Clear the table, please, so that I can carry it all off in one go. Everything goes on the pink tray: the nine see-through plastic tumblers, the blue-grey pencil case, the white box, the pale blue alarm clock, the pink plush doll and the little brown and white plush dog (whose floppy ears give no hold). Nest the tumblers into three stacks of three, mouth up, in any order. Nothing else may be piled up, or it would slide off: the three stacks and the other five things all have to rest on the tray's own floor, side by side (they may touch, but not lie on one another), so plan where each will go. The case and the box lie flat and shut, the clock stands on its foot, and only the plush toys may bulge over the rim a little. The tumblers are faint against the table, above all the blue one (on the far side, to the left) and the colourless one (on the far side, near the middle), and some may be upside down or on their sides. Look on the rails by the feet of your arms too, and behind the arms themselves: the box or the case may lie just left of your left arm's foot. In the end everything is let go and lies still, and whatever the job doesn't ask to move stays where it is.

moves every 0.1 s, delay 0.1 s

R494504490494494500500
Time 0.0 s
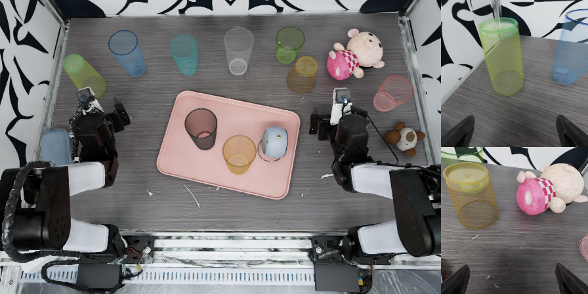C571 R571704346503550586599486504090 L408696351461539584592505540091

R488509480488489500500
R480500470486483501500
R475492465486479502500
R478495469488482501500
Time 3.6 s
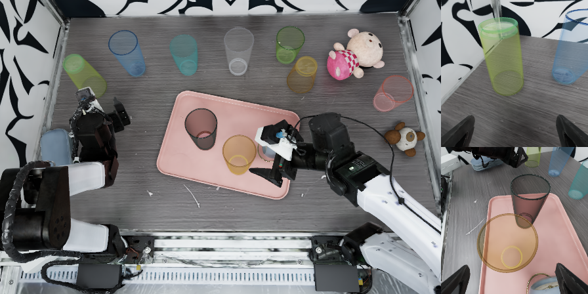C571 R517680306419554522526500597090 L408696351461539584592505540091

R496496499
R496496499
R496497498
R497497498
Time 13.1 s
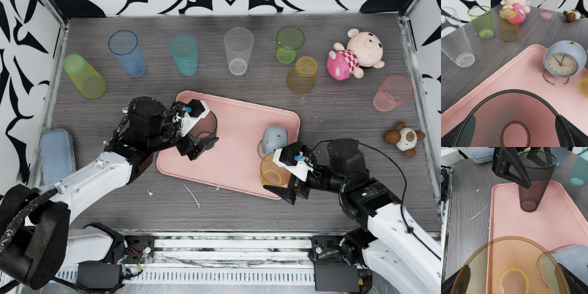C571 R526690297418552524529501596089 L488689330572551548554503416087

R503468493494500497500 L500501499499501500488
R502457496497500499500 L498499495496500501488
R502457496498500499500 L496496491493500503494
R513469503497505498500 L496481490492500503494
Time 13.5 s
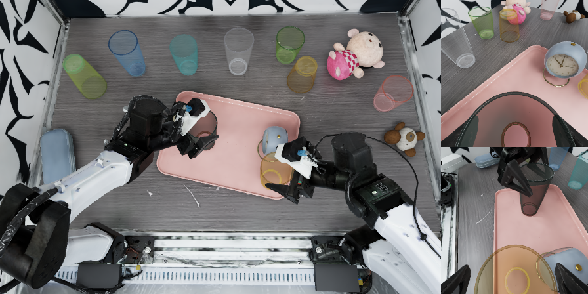C571 R526679297418553523529502596089 L488688330571552547554502416082

R525479512496511497500 L496467490493500502494
R525490512495511497500 L497466492496500501504
R526495512495512497500 L499463492498499500500
R526497512495512497500 L500466490
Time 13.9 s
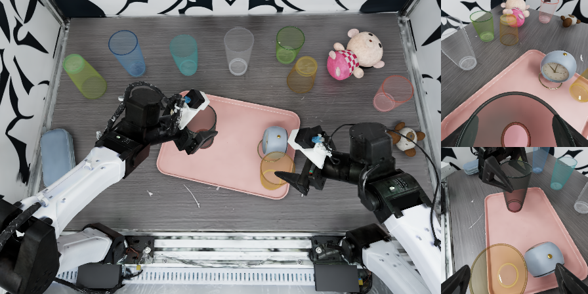C571 R532673301422554532539503592089 L488679330571554545554500416082

R531496518495515496500 L502461489498498501500
R521495512496510497500 L502468492
R520496511496510497500 L504466491501498500500
R522499512495512496500 L505467489501497500500
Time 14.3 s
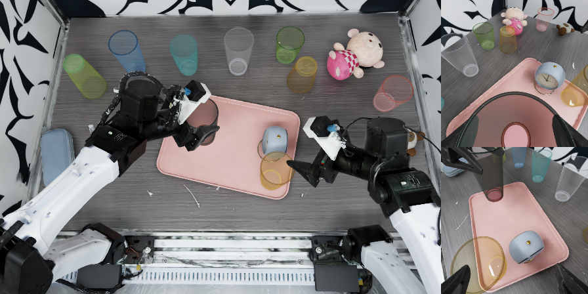C571 R540672306428556540552505586089 L489669329570554546555500416082

R529500517494516495500 L509459488501497499500
R533499521494519494500 L513453486503497498500
R536500523493521494500 L516453485504497497500
R531500519493519495500 L512465486503497498500
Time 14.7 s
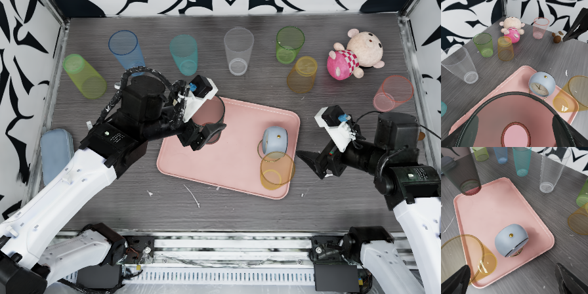C571 R547673312435560547563507577089 L494658326571553547555501417082

R534500520493521495500 L513472485501496499500
R537500522493524495500 L515474484501496499500
R532499518494521496500 L512477486501497499500
R534498519495522496500 L513477487501496499500
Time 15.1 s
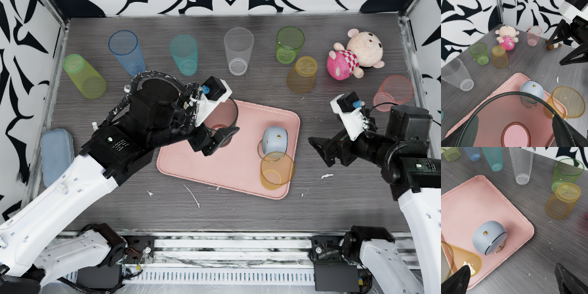C571 R556674318447565555577509563089 L501650320571552547555501416082

R537497522497524496500 L515479487501496500500
R533495520499521496500 L512482490501496500500
R536494523501523496500 L517484488501497499500
R540493525503525496500 L519488489500496500500
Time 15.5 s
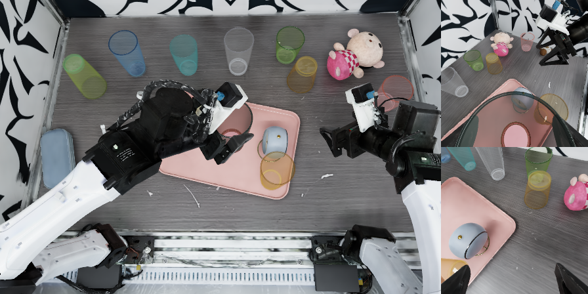C571 R564675322459569560587511547089 L508644314572551547554502416082

R536493523504522497500 L515491493500496500500
R539495523505523497500 L521490490
R542497523505525496500 L523490489500498499500
R535500518504521497500 L517491493
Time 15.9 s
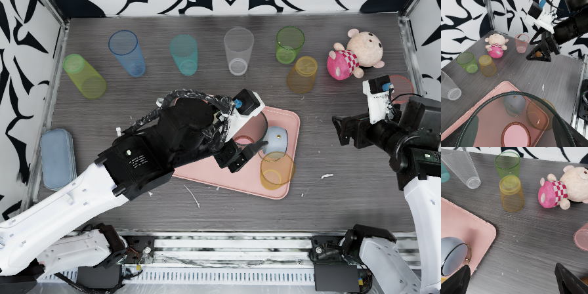C571 R574675328473567569595508530089 L515642310572552547554502416082

R538505516503523497500 L519493491
R542507516504525497500 L518495492501498499500
R538505514504522497500 L515494496502497499500
R541507514503522496500 L517495494
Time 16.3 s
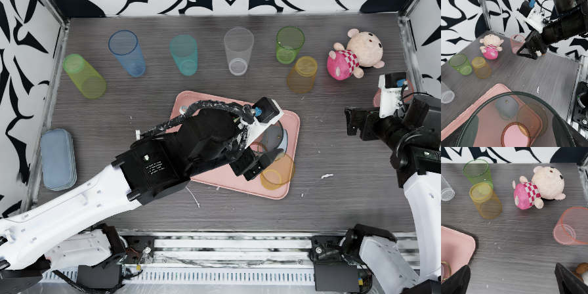C571 R583677333487566574599506511089 L522643306572553546553501415082

R544506515504523496500 L516494496502498498500
R542506514503521496500 L515492497502498497500
R544509515502520497500 L516493497502498496500
R543508516502519497500 L516492497503498496500
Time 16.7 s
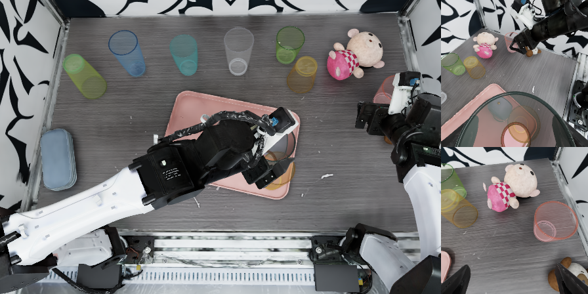C571 R593682336501566575600505494089 L527645303571555545552502415082

R542507516502518496500 L517491497503498495500
R534502513503515496500 L514490499503498495500
R528498514504510496500 L510490501503498495500
R525496514504507497500 L508490502503497495500
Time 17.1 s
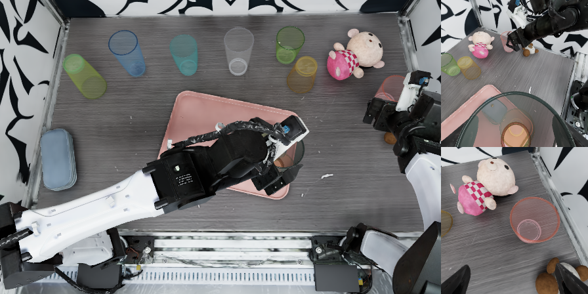C571 R602688340511568573598504482089 L531647300571555544552502414082

R523498514503506497500 L508491502503498495500
R519496513503504497500 L507492501502498496500
R516491514504503496500 L506493502502498497500
R515488514504502496500 L505494502502498497500
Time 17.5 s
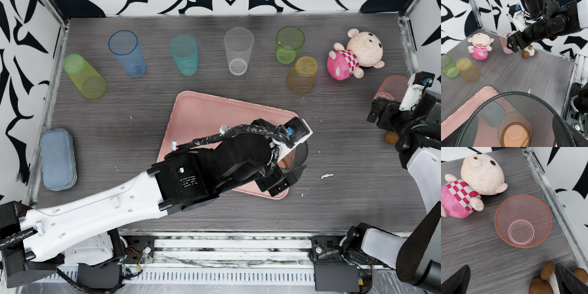C571 R606692341514569571597504477089 L533647300571554545552502415082

R514488514504502496500 L505493501502498497500
R513490514504501497500 L505492501502499496500
R513491513504501497500 L505492501503499496500
R511490511503501497500 L505492502503499496500
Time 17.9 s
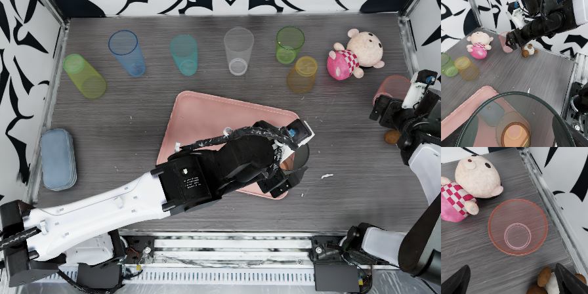C571 R608693343514569571597504477089 L534648299571554545552502415082

R509488510504501497500 L504493502502499497500
R507486509504501497500 L503494502502498497500
R507487508504501497500 L502494502502498497500
R507487508503501497500 L501493502502498497500
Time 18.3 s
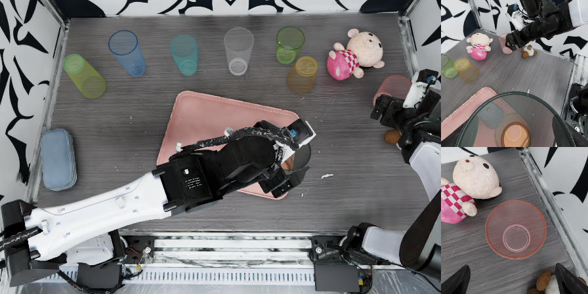C571 R609693343514568572597504477089 L534648299572554545552502415082

R507488507503502497500 L501493502502499497500
R506489507502502497500 L501494502502499498500
R505494503501502498500 L500496501
R503498501 L500497501
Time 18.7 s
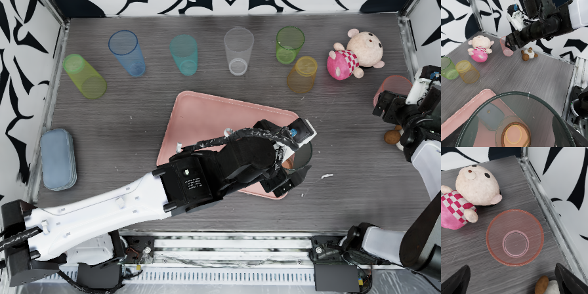C571 R610690345515566573597503477089 L535647300572552546553502415082

R502501499 L499498500
hold
hold
hold
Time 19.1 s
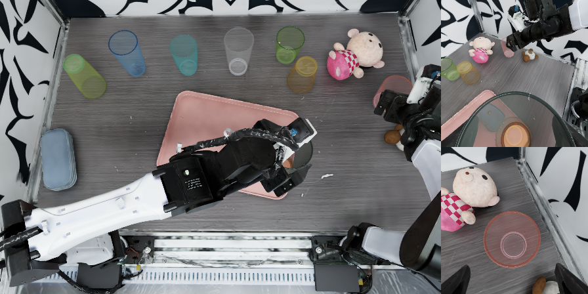C571 R611690345517566573597502476089 L535646300572551547553502415082

hold
hold
R499506503501499500500 L500506501500500498500
R499511507 L501511502499500496500
R500520511 L501524502498500496500
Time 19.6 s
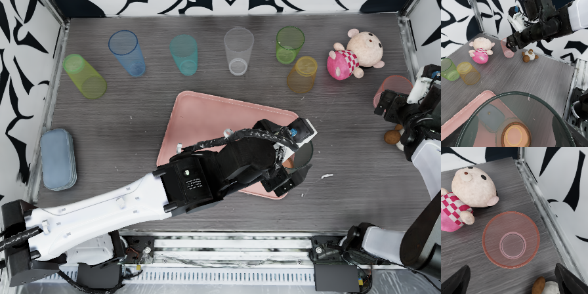C571 R612691346517566573597502475089 L535647300572551547553502415082

R501527513 L500530502497500495500
R502527516 L501531501497500493500
R502523518 L502530502497500492500
R500512514 L503515503499500492500
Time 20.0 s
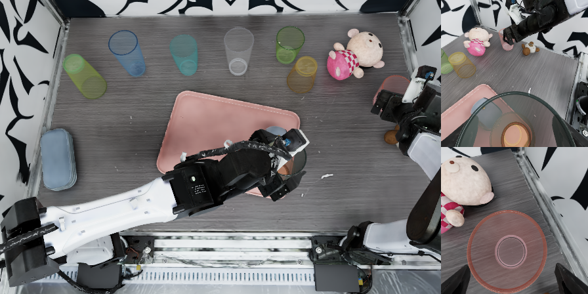C571 R613699350517567572597502475089 L534660299572552546554500416082

R500503515 L504512504499500492500
R501496517504499499500 L505512503499500493500
R501496517503500499500 L503517503498500495500
R500499513 L503520502497501497500
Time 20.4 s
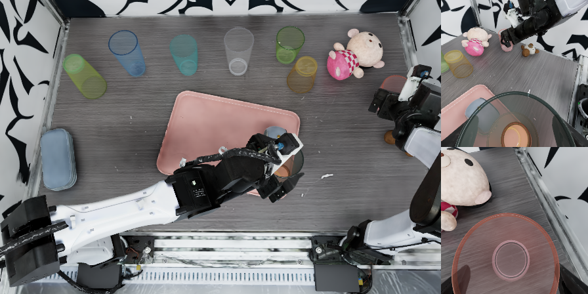C571 R614703354517567572597501476089 L535664300575547546554497416082

R499501510 L503520503497501498500
R499501508 L503520502497501498500
R499500508 L502519502497500499500
R499499508 L501519501497501500500
